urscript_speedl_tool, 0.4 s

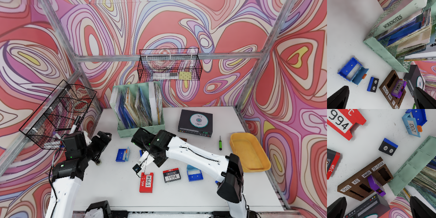R -73 650 337, -17 91 39, -69 -39 61, 86. L -312 600 373, 10 61 79, 59 -67 44, 89. Camera 843, -2 71 70, 100 3 0

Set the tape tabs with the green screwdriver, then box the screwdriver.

speedl(in_tool([-0.189, 0.076, -0.157, -0.44, 0.00, 1.27]), a=5) # right
rq_move(10) # right
speedl(in_tool([0.000, 0.000, 0.000, 0.00, 0.00, 0.00]), a=5) # left
rq_move(1) # left
